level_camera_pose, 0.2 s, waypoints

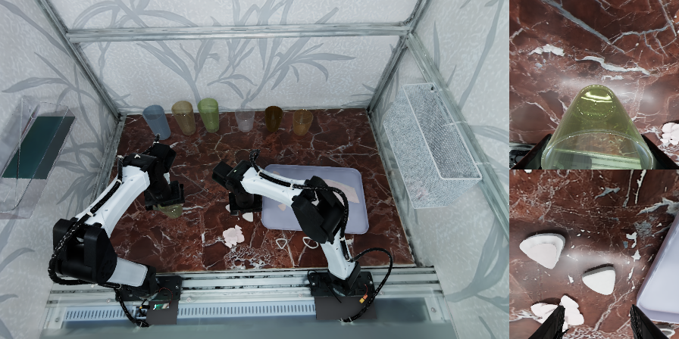R -37 905 370, 2 100 -2, 99 -2 12, 58. L -286 840 366, 0 100 -1, 97 0 24, 72. Camera 963, -1 86 51, 100 1 0
R491726342502600498599498512058 L428710342500600499597500524072

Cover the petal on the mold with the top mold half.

R491732343502600498598499518059 L428710342500600499597500523052
